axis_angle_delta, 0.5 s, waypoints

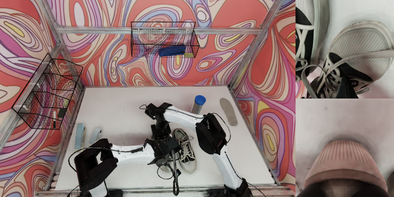R 311 11 24, -5 1 -100, 16 -99 -1, 17. L 194 -3 58, 40 -22 -89, -51 76 -42, 0. Camera -132 95 884, 65 -2 -76, -2 -100 0

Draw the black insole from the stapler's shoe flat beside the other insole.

right position: -0.1 -0.3 3.0; rotation: -0.46 -0.89 -0.06 2.1; gripper: 0.0
left position: -0.7 1.6 -2.4; rotation: 0.77 0.60 0.23 5.2
